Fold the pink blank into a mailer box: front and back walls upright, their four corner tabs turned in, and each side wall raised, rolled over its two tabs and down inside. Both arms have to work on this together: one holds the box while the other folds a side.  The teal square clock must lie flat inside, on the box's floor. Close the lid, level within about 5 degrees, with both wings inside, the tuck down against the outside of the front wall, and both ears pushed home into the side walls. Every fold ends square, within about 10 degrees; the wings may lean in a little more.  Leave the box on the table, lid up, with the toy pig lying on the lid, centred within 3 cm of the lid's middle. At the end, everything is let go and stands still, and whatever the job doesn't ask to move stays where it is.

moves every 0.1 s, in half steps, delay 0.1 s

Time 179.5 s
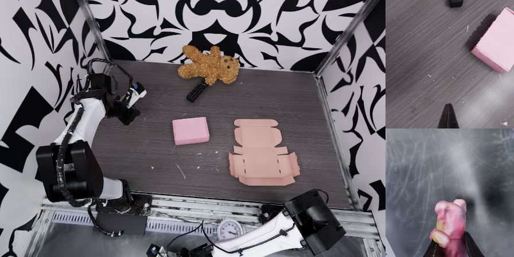C561 R490692229465592484542530586028 L449674365540583539571499430000

R506496506506504498490
R502494504
R500492502
R496492500
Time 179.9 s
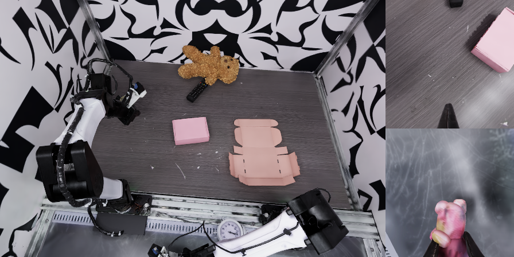C561 R491692229467593485543529586028 L449674365540583539571499430000

R494492502
R494494504
R496498504
hold
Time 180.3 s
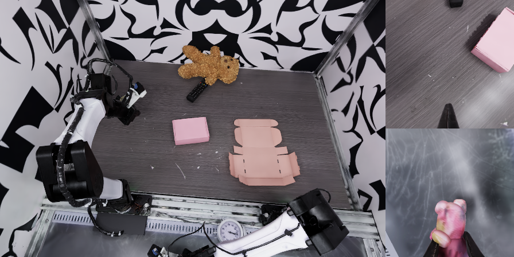C561 R491691229466593487543528586028 L449674365540583539571499430000

hold
hold
hold
R521476533498510500490
R541452563498522500490
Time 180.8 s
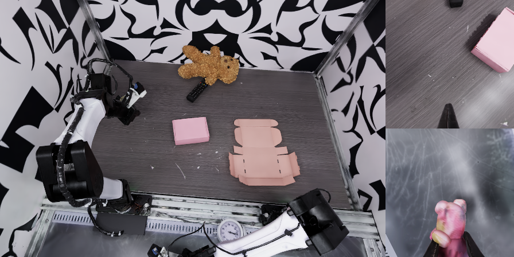C561 R491691229466593487543528586028 L449674365540583539571499430000

R547444589498528500490
R538450601500530500490
R528472602502528496490
R525502570503520492490
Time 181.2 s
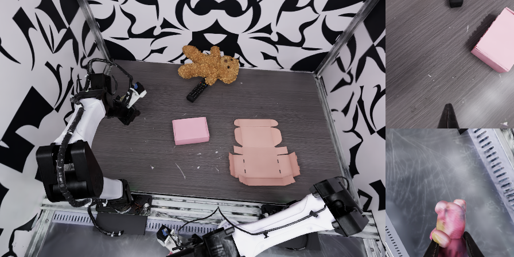C561 R494680240460591489552532579028 L449674365540583539571499430000

R525512570503518490490
R524506576501518492490
R521498591502522494490
R517496571500516496490
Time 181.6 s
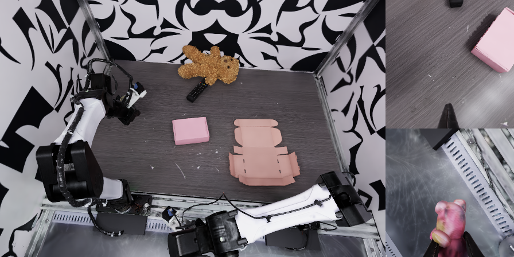C561 R496679252462592495562529573028 L449674365540583539571499430000

R515498567500514496490
R515504571500514494490
R514504585500518494490
R513504565500512496490
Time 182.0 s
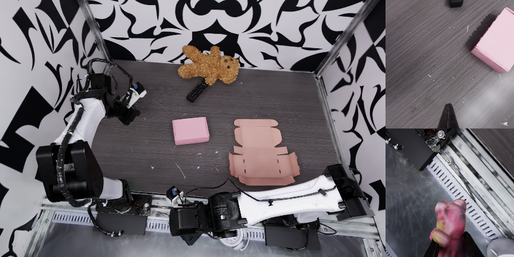C561 R496677264461592500570529566028 L449674365540583539571499430000

R511502561498510496490
R509500566498510498490
R506500578498514498490
R505498562498512498490
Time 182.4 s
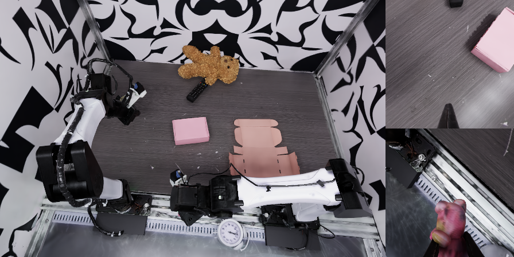C561 R496677276463593504576528558028 L449674365540583539571499430000

R500498558498510498490
R497498562498512500490
R494500577496514500490
R497508562496512498490
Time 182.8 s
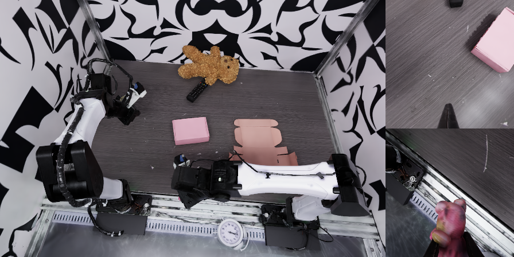C561 R496675288462592508581529551028 L449674365540583539571499430000

R495514561496510496490
R495520563496510494490
R492518577496514496490
R495518561496510496490
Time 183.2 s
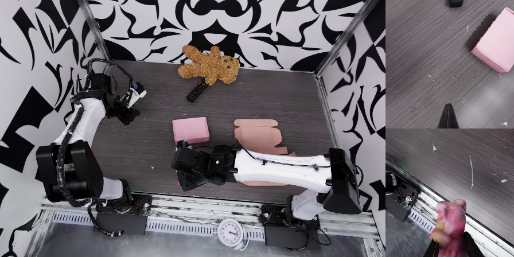C561 R496675300463592512586529543028 L449674365540583539571499430000

R497518560496510496490
R495520563496512496490
R494520579496516498490
R499522562496512496490
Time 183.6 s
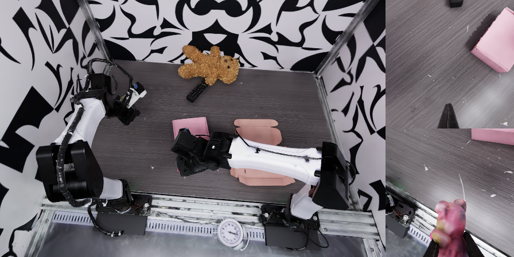C561 R495675311464592515589529534028 L449674365540583539571499430000

R499524562496512498490
R495524567496512498490
R494526583496516498490
R497524566496512498490
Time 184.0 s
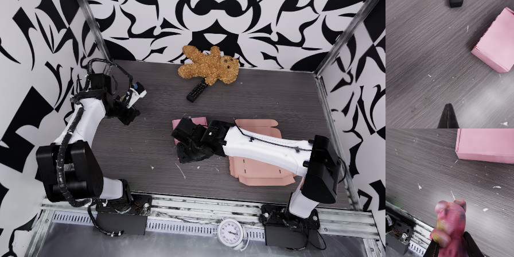C561 R495677322466592519592529525028 L449674365540583539571499430000

R499528562496512498490
R499528566496514498490
R498530582496518500490
R503530566494514498490
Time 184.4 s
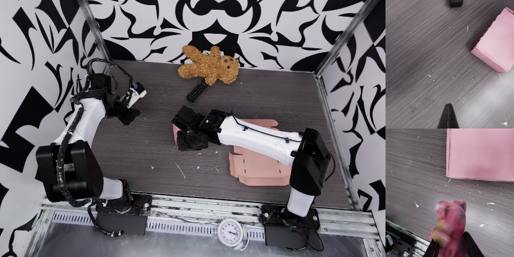C561 R494678333468592522594529517028 L449674365540583539571499430000

R507534564494516498490
R505536566496516500490
R508540574496518500490
R509538564496516498490
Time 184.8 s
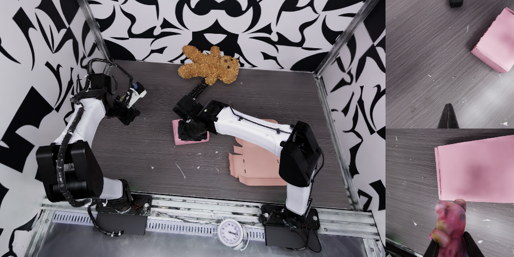C561 R495681344470592524596528509028 L449674365540583539571499430000

R508536558496514500490
R506532548498512500490
R507532544498512500490
R509534543498512500490
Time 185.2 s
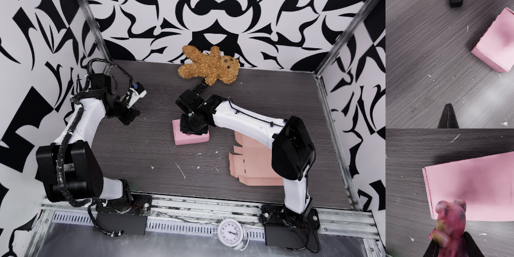C561 R497684352473593525596528502028 L449674365540583539571499430000

R509532539498510500490
R507528534498508502490
R504526532500508502490
R502524530500508502490
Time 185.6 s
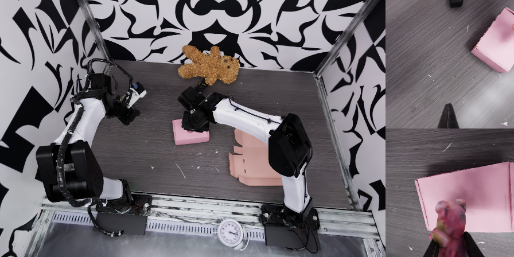C561 R499687356474593526596528497028 L449674365540583539571499430000

R502526528500506500490
R504528530498506500490
R504526526
R503522520
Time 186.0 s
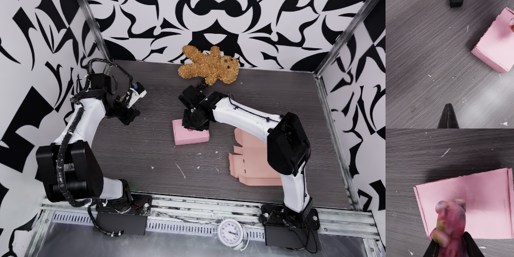C561 R499688359474593526596528495028 L449674365540583539571499430000

R501520514
R499518512
R499520512
R499518512
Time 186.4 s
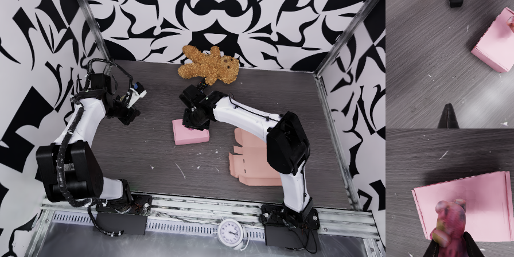C561 R500688359474593526596528495028 L449674365540583539571499430000

R499518510
R500510506
R498502504
hold
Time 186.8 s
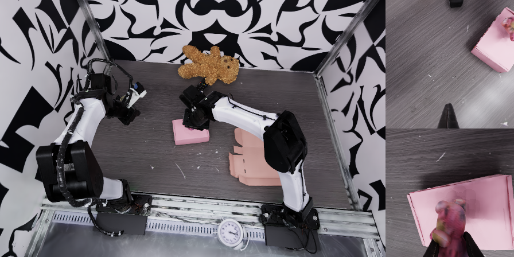C561 R500691361475593526596527493028 L449674365540583539571499430000

hold
hold
hold
hold
hold
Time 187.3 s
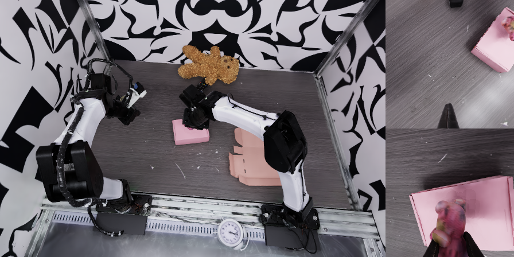C561 R500690361474593527596528494028 L449674365540583539571499430000

hold
R500510498
R500518496
R500524496
R502526494
R505532492
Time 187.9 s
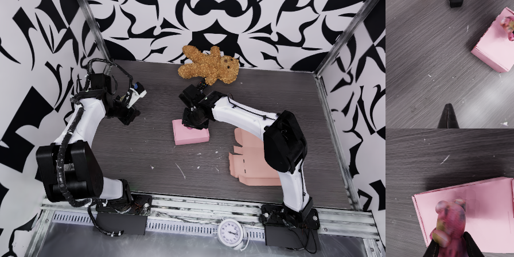C561 R499690362473592527595530494028 L449674365540583539571499430000

R505534490
R505532490
R505530490
R505528490
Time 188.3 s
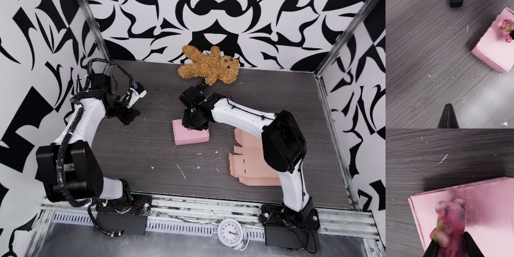C561 R499692362473592527595530494028 L449674365540583539571499430000

R505526490
R507524489
R507522489
R507520489
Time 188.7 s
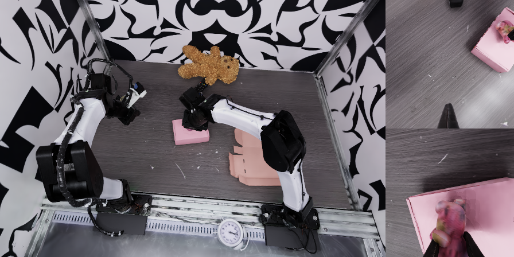C561 R499694362473592528595530494028 L449674365540583539571499430000

R507518489
R507520489
R505516490
R504510494
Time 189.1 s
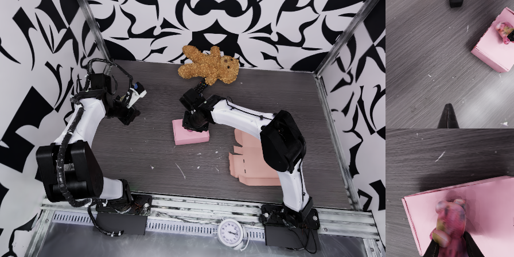C561 R499695361474593527595529494028 L449674365540583539571499430000

R500504496
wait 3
R500502500
R500504500
hold
hold
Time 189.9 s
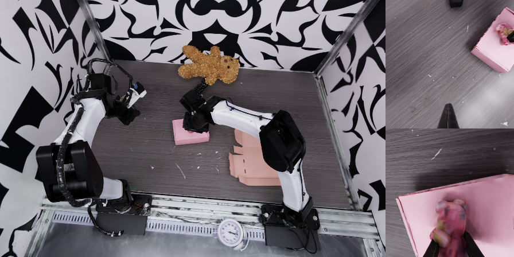C561 R500696361474593526596528493028 L449674365540583539571499430000

R500502500500500500514
R500502500500500500507
R502502500500500500505
hold
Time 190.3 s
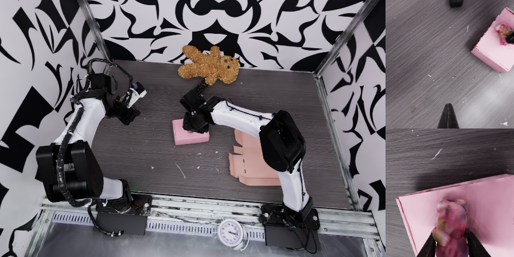C561 R500696361474593526596529493036 L449674365540583539571499430000

hold
hold
hold
R500500500500500500511
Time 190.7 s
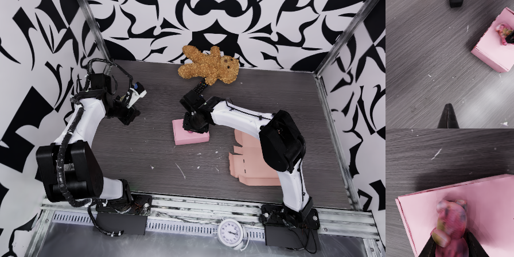C561 R500697361474593526596529493035 L449674365540583539571499430000

R500500500500500498511
R502500500500500498507
R506502498
R506502498
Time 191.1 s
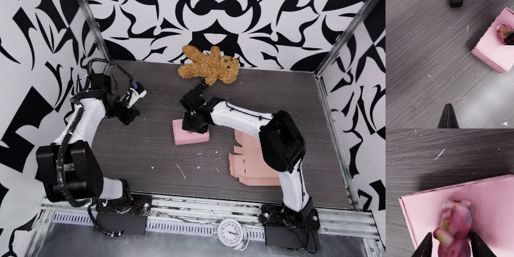C561 R499696361473592527595530494045 L449674365540583539571499430000

R506502498
R508496495500502496512
R510492495500502496512
R515478491500502496515
R521466486498502496509
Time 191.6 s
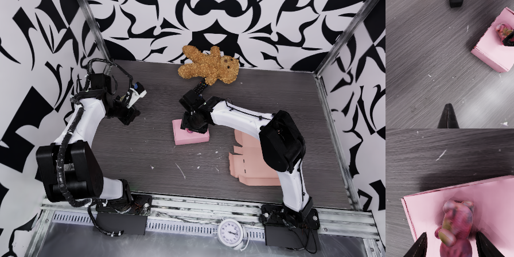C561 R498696361473592527595530494059 L449674365540583539571499430000

R528442478498502496505
R530416472
R550396474
R571380479509500507500
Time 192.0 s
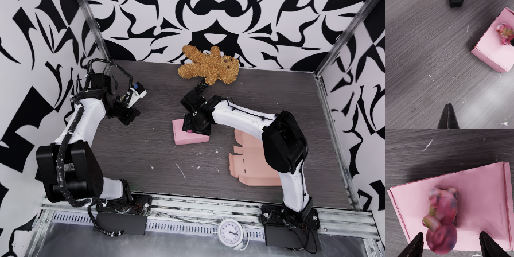C561 R503694357478595523597524492066 L449674365540583539571499430000

R587402483509500509500
R595434489509500507500
R584464492504498506500
R575480488505494508500
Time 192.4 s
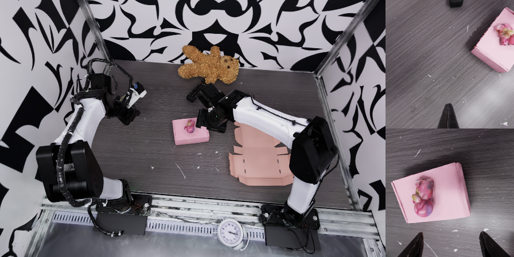C561 R518682354479594525596525490066 L449674365540583539571499430000

R568480491507492510500
R564476493509492511500
R534466503513492513500
R523468506513492515500
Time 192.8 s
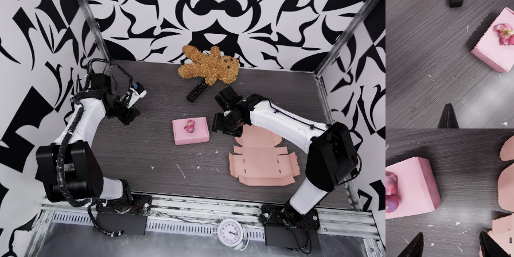C561 R532684351481596522597522488066 L449674365540583539571499430000

R516474505513492513500
R520478502511494513500
R516476505511494513500
R511474507511494513500
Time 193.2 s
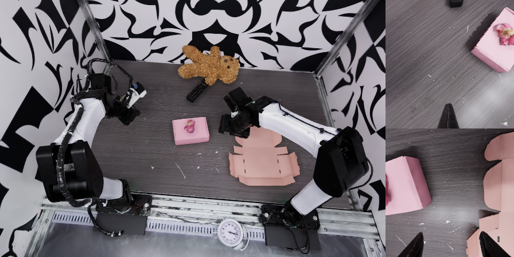C561 R538685350480596522597523489066 L449674365540583539571499430000

R507472510513494513500
R505474508513494511500
R505474508511494511500
R505474508511496511500
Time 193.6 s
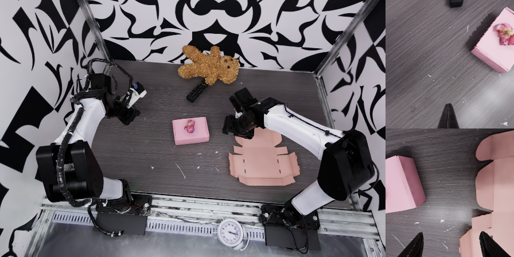C561 R541685349480595522597523490066 L449674365540583539571499430000

R503476508511496511500
R499476508511496511500
R493474511511496511500
R491474511513496511500
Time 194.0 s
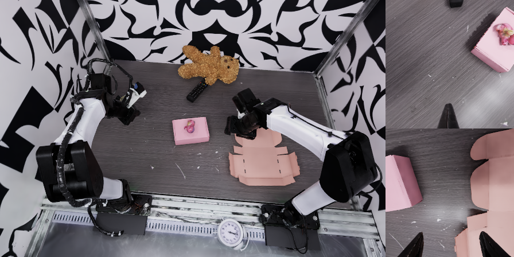C561 R543685349480595522597523490066 L449674365540583539571499430000

R489474511513496511500
R489474511511496511500
R489472513511496511500
R491476511511496511500
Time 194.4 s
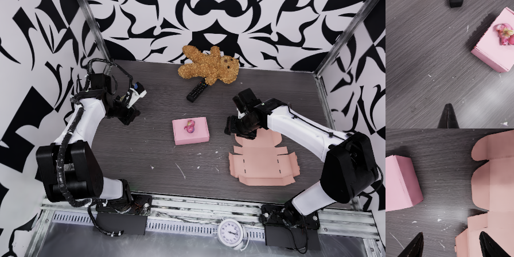C561 R543684349478595523597525491066 L449674365540583539571499430000

R493484509509498507500
R496494504
hold
hold
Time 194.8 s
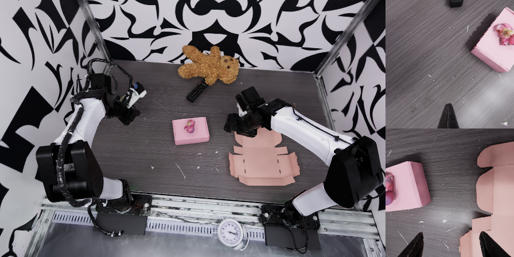C561 R542681350474593527595529493066 L449674365540583539571499430000

R500504498
hold
hold
hold
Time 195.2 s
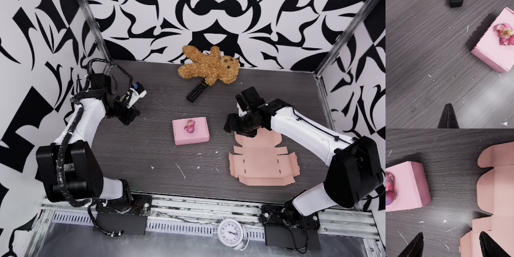C561 R541681350474593527595529493066 L449674365540583539571499430000

hold
hold
hold
hold
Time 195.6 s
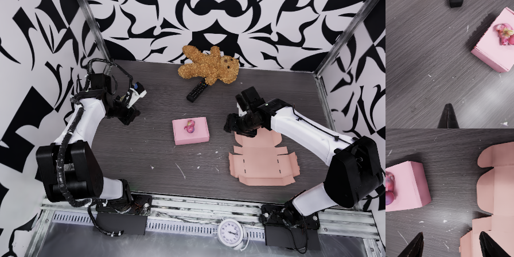C561 R541681350474593527595529493066 L449674365540583539571499430000

hold
hold
hold
hold
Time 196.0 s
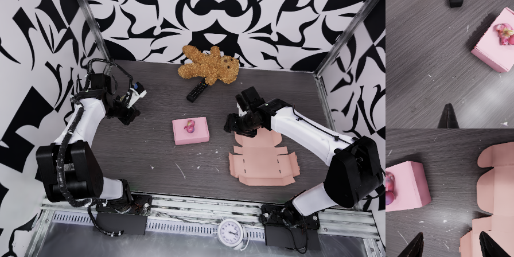C561 R541681350474593527595529493066 L449674365540583539571499430000

done
